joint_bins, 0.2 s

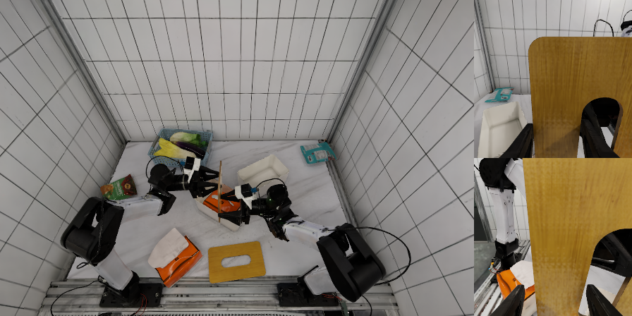R joints 29 81 29 57 -60 6, 219 -13 235, 0 100 5, 100 0 -1, 63. L joints -23 98 47 64 66 -14, 304 5 262, 0 -99 11, -100 0 3, 44. Camera -131 -63 885, 65 0 -76, 0 -100 0

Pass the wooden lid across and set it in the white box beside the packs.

123 126 125 129 124 129 174 127 128 128 128 127 128 0
